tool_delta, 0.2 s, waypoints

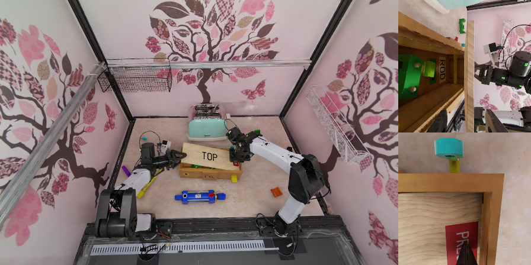R 199 783 446, 1 98 19, 100 0 -4, 0. L -90 721 428, 90 25 37, 27 -96 0, 39. Camera 888, -1 77 64, 100 1 0

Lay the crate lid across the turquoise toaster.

L505502505500502501501
